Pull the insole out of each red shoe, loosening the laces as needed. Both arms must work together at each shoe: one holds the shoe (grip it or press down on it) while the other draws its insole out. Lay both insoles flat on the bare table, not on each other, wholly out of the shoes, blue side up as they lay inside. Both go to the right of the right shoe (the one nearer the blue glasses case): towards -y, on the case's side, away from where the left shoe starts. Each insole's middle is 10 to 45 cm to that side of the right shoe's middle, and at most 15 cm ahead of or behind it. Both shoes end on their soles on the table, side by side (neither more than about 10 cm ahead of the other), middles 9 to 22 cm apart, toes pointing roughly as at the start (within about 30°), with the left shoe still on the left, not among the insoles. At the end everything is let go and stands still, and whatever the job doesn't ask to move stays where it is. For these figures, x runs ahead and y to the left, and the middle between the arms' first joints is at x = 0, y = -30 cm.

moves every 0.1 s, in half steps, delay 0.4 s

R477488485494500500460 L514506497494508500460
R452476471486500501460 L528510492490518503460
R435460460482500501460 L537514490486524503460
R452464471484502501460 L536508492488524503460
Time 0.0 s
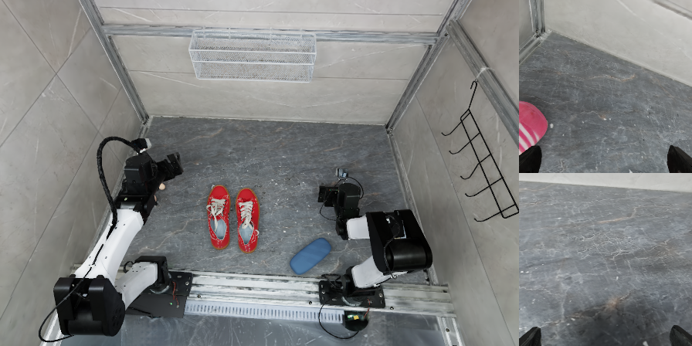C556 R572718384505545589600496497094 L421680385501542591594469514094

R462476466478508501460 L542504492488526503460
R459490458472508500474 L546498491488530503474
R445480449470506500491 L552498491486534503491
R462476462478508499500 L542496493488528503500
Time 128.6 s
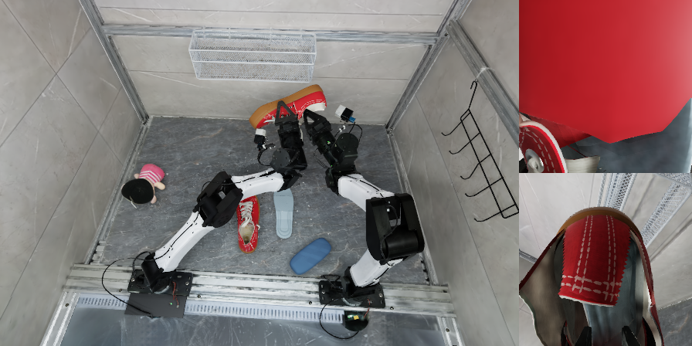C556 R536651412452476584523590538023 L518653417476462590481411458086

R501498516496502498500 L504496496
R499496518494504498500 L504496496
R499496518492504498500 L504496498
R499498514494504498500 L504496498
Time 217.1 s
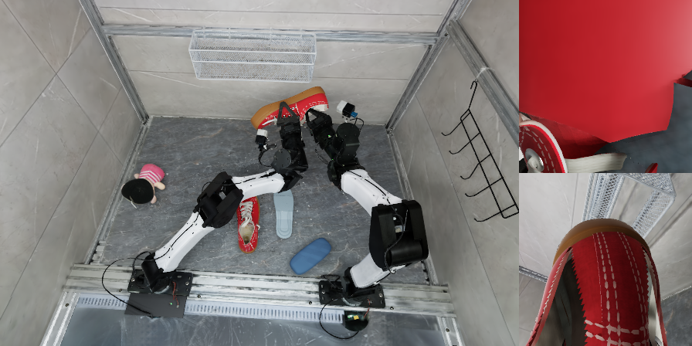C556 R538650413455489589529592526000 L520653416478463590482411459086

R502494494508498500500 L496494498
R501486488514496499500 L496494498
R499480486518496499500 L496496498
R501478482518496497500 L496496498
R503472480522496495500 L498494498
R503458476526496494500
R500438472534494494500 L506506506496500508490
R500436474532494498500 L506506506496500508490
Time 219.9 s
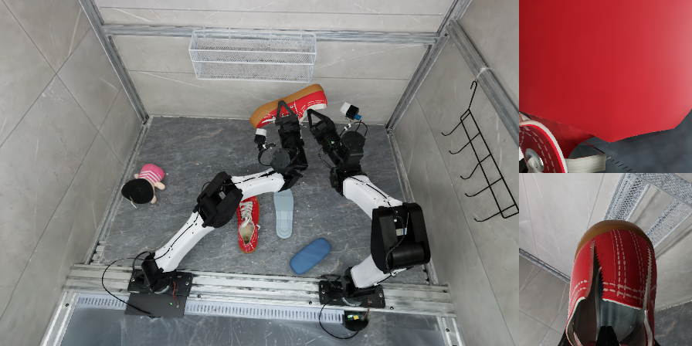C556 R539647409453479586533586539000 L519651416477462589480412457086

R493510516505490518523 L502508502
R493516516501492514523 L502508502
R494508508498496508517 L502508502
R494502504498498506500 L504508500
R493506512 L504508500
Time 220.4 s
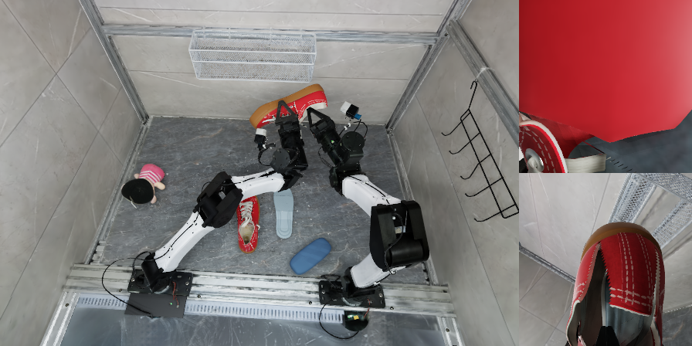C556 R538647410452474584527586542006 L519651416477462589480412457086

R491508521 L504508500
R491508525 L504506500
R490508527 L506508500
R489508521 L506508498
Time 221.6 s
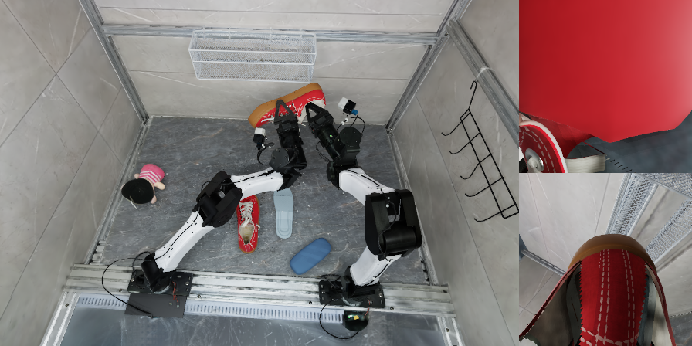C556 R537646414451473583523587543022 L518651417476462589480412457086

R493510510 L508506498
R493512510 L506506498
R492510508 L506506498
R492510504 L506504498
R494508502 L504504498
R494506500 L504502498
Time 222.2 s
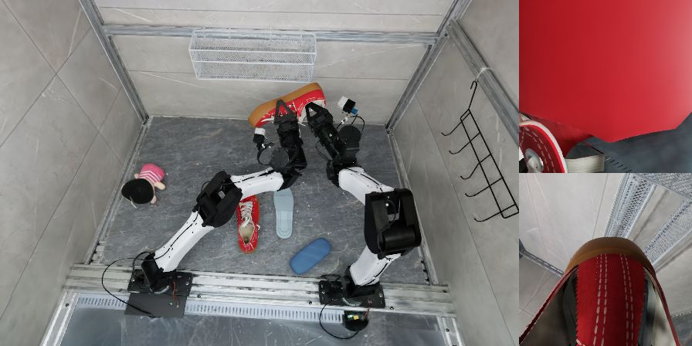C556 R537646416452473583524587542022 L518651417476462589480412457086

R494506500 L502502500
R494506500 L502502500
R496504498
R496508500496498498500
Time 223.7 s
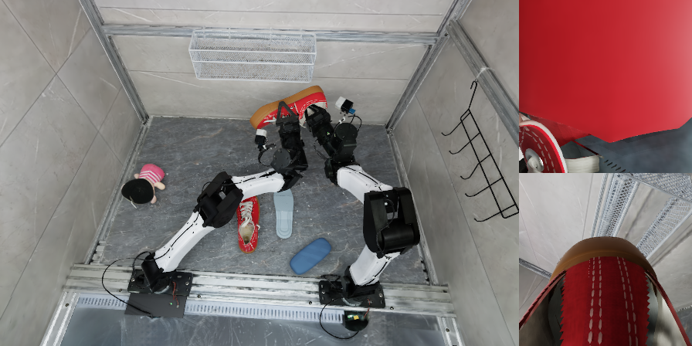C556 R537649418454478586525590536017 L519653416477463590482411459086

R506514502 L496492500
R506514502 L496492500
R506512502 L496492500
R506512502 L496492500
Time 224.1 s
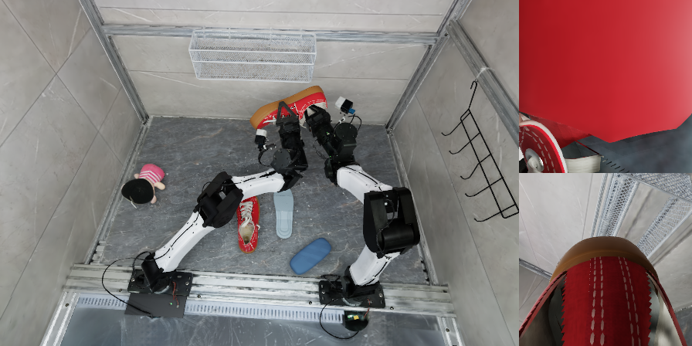C556 R537649418454479586525590536011 L519653416477463590482411459086

R504512502 L496492500
R504512502 L496492500
R504512500 L496492500
R504510500 L496492500
R504510500 L496492498
R504512498492502496500 L496492498
R506514494488504497500 L496492498
R506516492482506497500 L496492498
R506518492480506495500 L496494500
R508520494476508495500 L492496500
R506524496472508496500 L490498501
R504524498470510496500 L488498503
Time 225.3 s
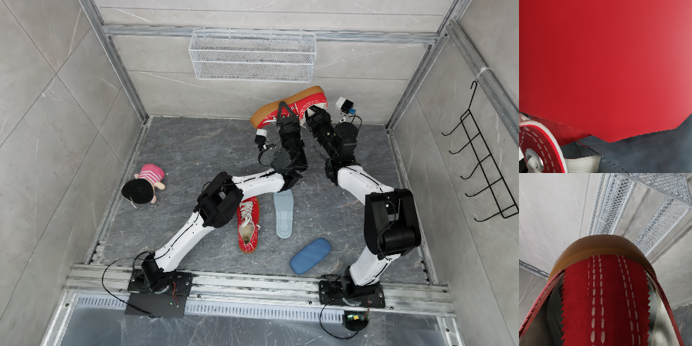C556 R538649417455483588527591532010 L520653416478462590482411458086

R502522498468510494500 L488498503498496496490
R500522500466512494500 L488498503
R500522498466512494500 L488498503
R500520500474510496500 L488498503
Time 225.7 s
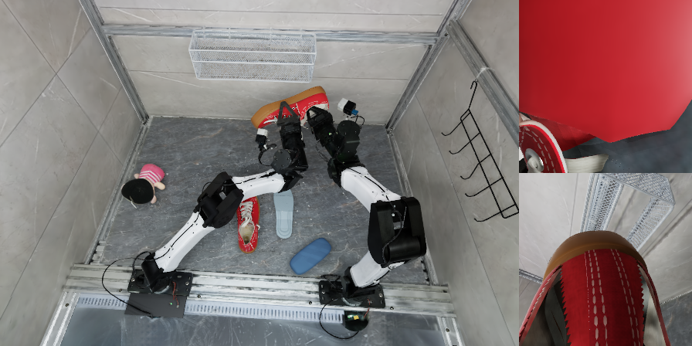C556 R539650415457491590530592524009 L520653416479461590482411458086

R500518500482508497500 L490498503
R500516500486506501500 L492498500
R500516500486506503500 L492498500
R500516500488504505500 L492498500
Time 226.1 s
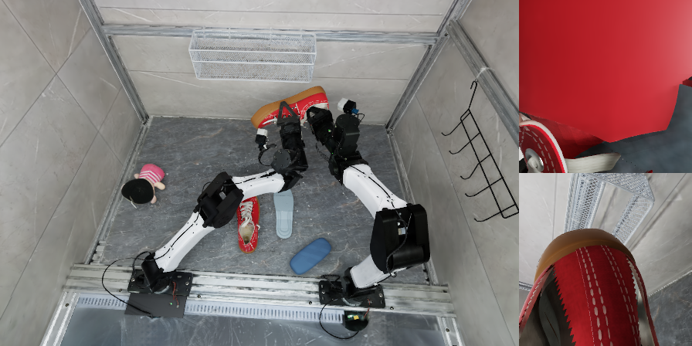C556 R539651415461503592535593512009 L520653416479461590482411458086

R500516500488504505500 L492498500
R502514500490504505500 L494496500
R502512502490504505500 L496496500
R502510502492504504500 L498494498
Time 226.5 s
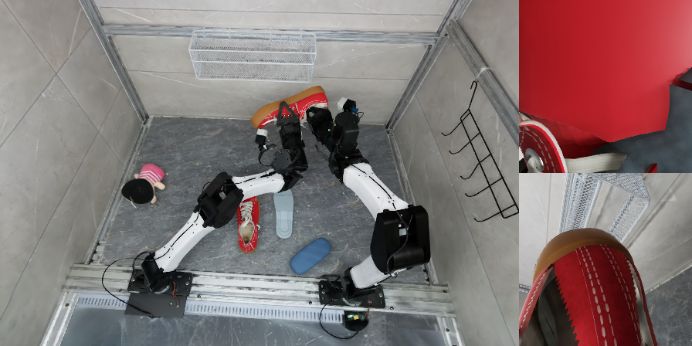C556 R539651415461505592537593510009 L520653416478462590481411458086

R502508502492502504500 L500492498
R504508502494502504500 L500492498
R504504502496502504500 L500490498
R502502502 L500490498
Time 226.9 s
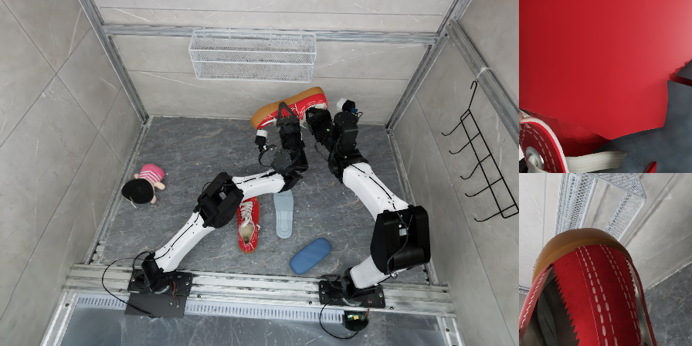C556 R539652414462508592537593508008 L519654416477463590482411459086

L500490498
L500490498
L500490498
L500490496
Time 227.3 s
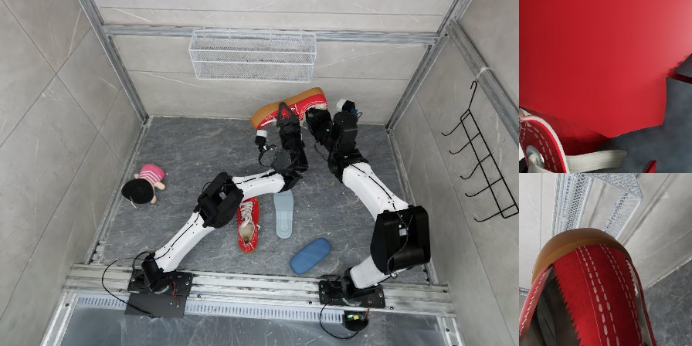C556 R539652414462508592536593506008 L519654416477464590483410459086

R502498500502500504491 L500490496
R502498500504500504491 L500490496
R502496496508498500495 L500488498504502496490
R500492492512496497495 L500488498504502496490
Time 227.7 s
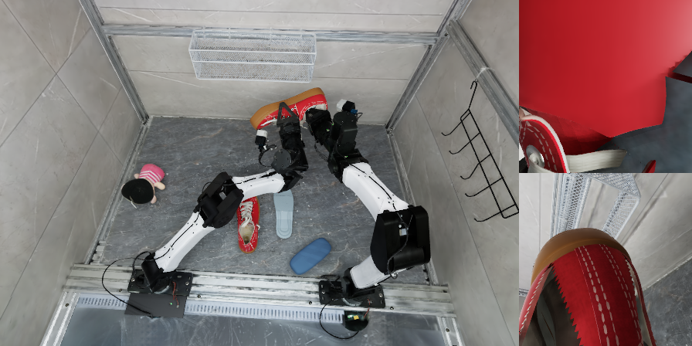C556 R539652414463509592536593506008 L519654416477464590483410460086

R499490490516496495495 L500488498504502496490
R499486486519494491495 L500488498504502496490
R497484484523492487495 L496490498504502494490
R493482482525488484495 L494492498502500494490
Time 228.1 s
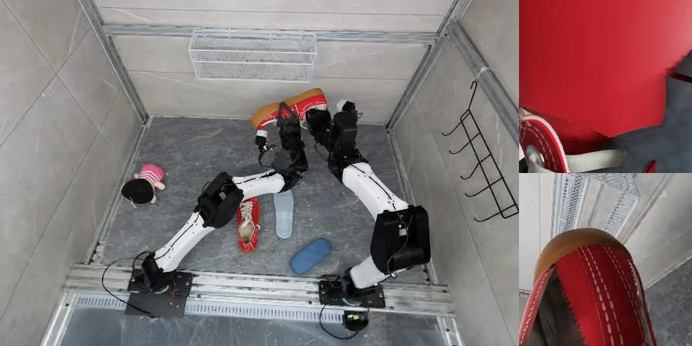C556 R539652414463508593534594506005 L520654416477464590484410460086

R491482485523488483495 L494494498502498494490
R487484487521488483495 L490496501500498494490
R487486487521488483495 L490496501500498494490
R487486489519488483495 L492496500
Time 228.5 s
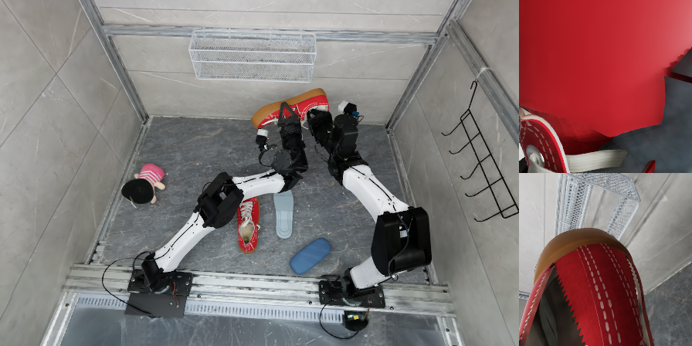C556 R540652413465505593533594508005 L521653416479462590484411458086

R487486489519488483495 L492496500
R487486489519488483495 L492496500
R487486489517488483495 L492498500
R487488491515488485495 L492498502
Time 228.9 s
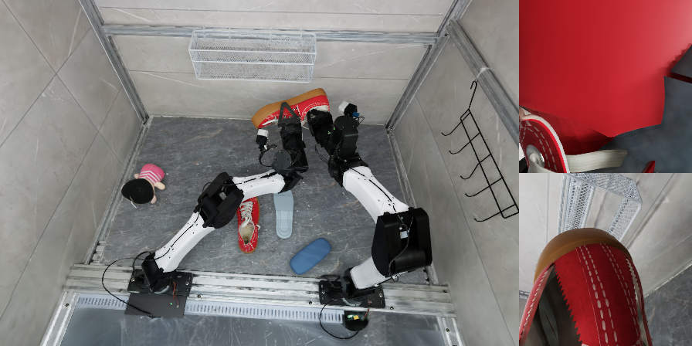C556 R540652413465504593533594509005 L521653416479462590483411458086

R490492493511490487495 L494500502
R492494494507494490495 L496502504496496502490
R494496496504496494495 L498502504494496504490
R496498498 L500502506494496506490
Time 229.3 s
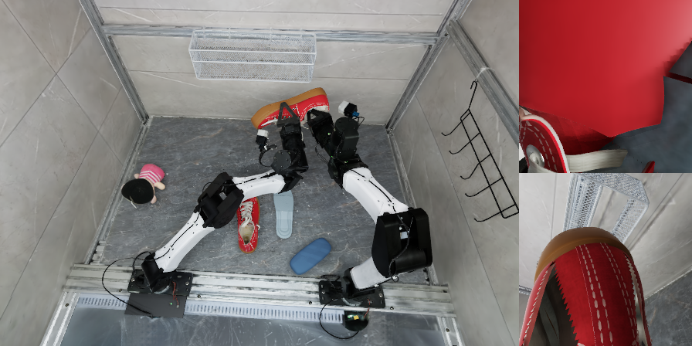C556 R539651413462501593536592514005 L520653415479461590480412457086

L500504506494496508490
L502504506494498508490
L502504506496498508490
L502504506496498508490
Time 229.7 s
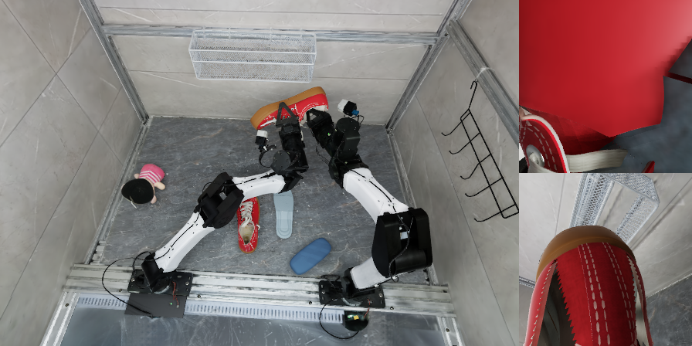C556 R539650412460499592539590518005 L520652415477461589477413457086

L502506506496498508490
L500506504496498506490
L500506504496498506490
L500506504498498506490
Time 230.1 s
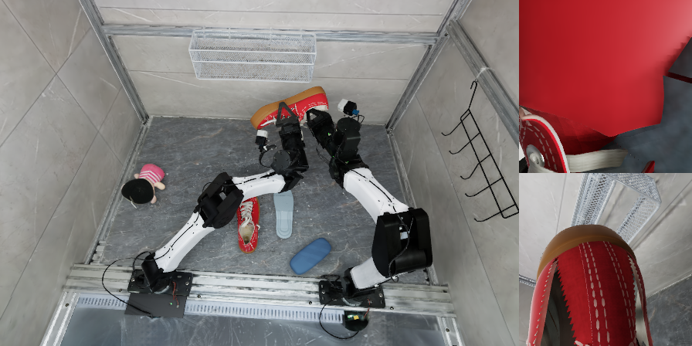C556 R539650412459499591539590518005 L520652415477462590478412457086

L500506504
L500506504
L500506504
L502506502
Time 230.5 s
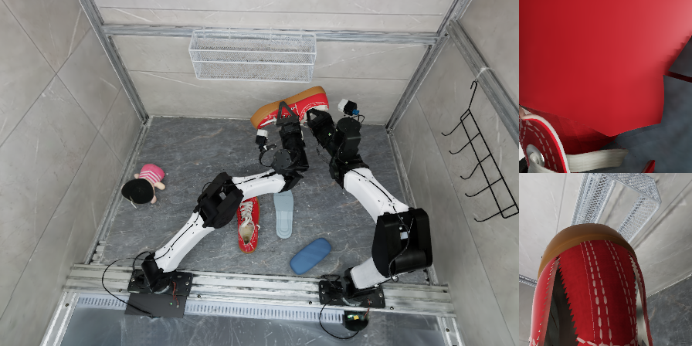C556 R539650412459499591539590518005 L520652415477462590479412457086

L502506502
L502506502
R500492498506502496495 L502506502
R498486494512500491495 L502506502
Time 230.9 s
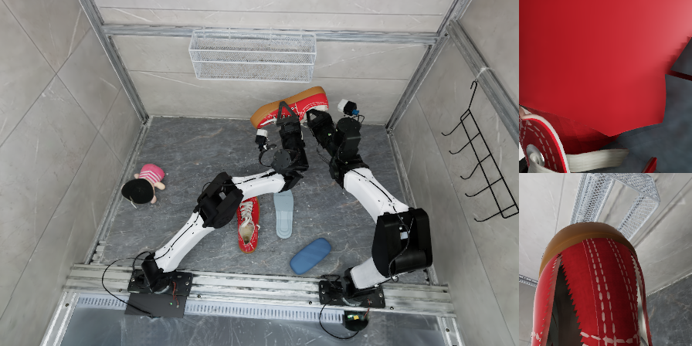C556 R539650412459499591539590518005 L520652415477462590480412458086

R497480490515500489495 L502506502
R497474488519498487495 L502506502
R495468486523498487495 L502506502
R495464484527496486495 L502506502
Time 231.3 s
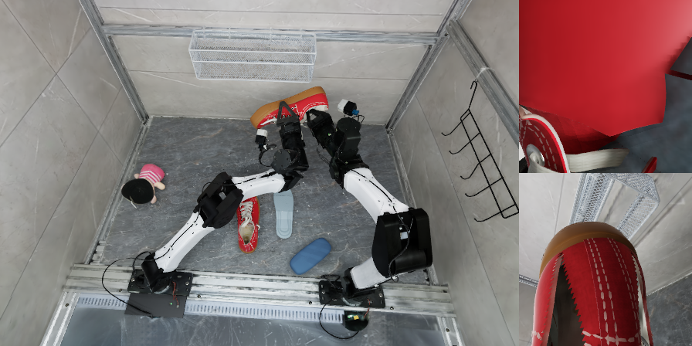C556 R539650412459500591540590518005 L520652415477462590481411458086

R495466486523496491495 L502508502
R495466488522496495496 L502508502
R495466490518496499500 L502508502
R496464492516498503500 L506508500
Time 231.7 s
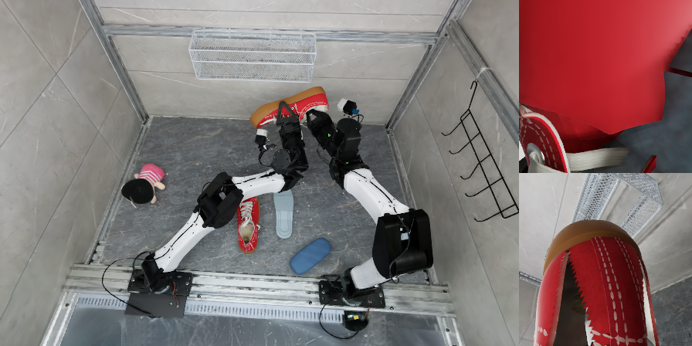C556 R539650411459499591545586522005 L519652415477461589480412457086

R498456494518498505500 L515508491
R500452494518500505500 L521508487
R500500500500500500500 L521508487
R500500500 L519508489
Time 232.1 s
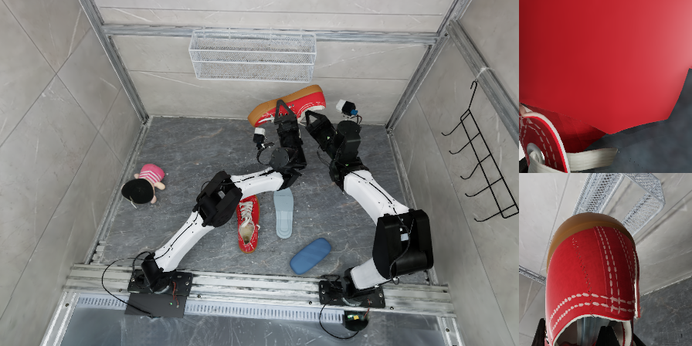C556 R538651410457499590549584524000 L516652418475462589482412457086

L517508491
R500496500 L512508495
R500490500 L506508500
R498488500 L504508502
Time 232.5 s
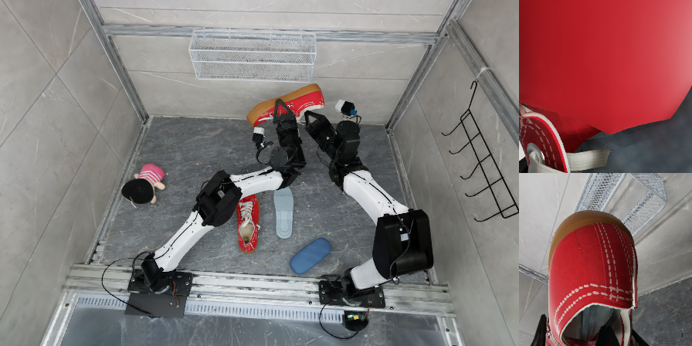C556 R538652410457500590549584523000 L517651417475462589481412457086

R498488500 L502506504
R500488500 L502506504
R500488500513496511500 L502506502
R502486500521494523500 L502506502
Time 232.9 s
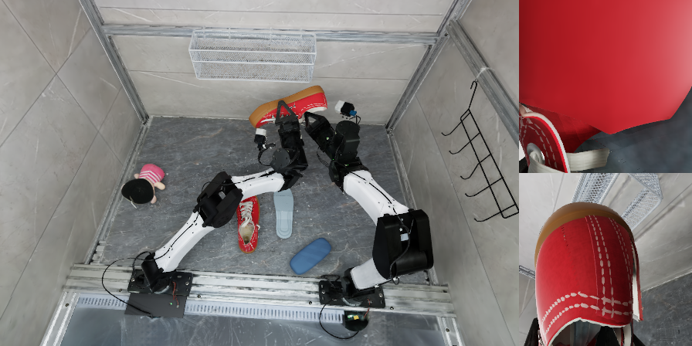C556 R538653410457501590549584522000 L519652416476462589481412457086

R504486500530492532500 L502506502
R508488504532490536500 L502506502
R508490506532488538500 L502506502
R514486503532490540500 L502506502
R514476497532490536500 L500504502
R513470491530490528500 L500504502
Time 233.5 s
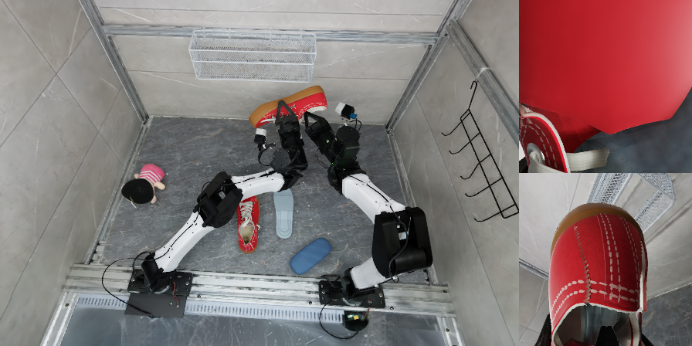C556 R537652410455487588539586533000 L519652416477462589481412457086

R513464487527492520500 L500504502
R511460483527492514500 L500504502
R509474489519494511500 L500504502
R510490497508498508500 L500504502
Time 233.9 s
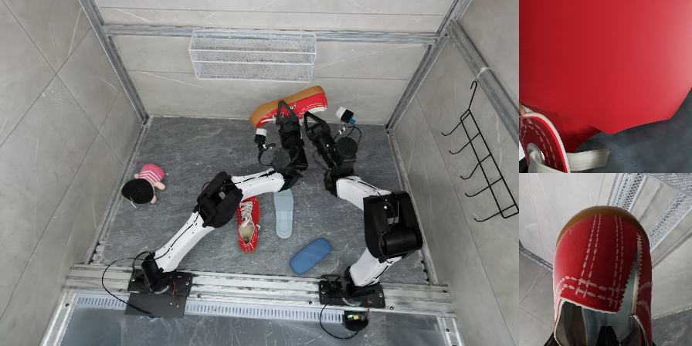C556 R537650410453468582524585547000 L519652416477462590481411458086

R510502503502500506500 L500504502
R510504505 L500506502
R510504505 L500506502
R510506505 L500506502
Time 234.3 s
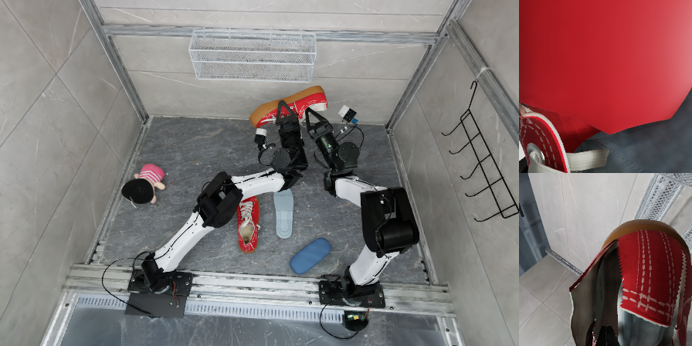C556 R537645408453457577518581556000 L519651416477462589481412457086

R510506505 L500506502
R510506505 L500508502
R508506506 L500508502
R504504504 L500506502
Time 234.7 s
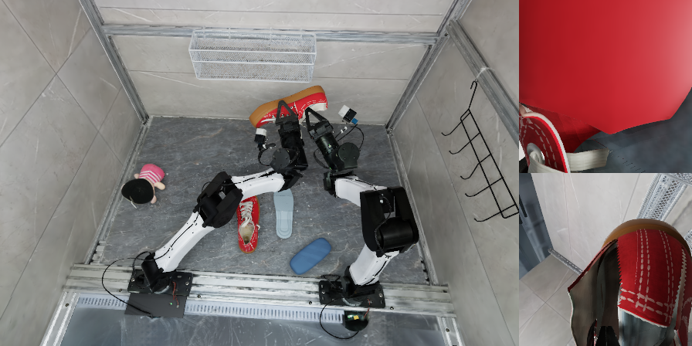C556 R537645407452456576517580557000 L519651416477461589480412457086

R500506504 L500506502
R498506502 L500506502
R498506502 L500506502
R498504502 L498504502
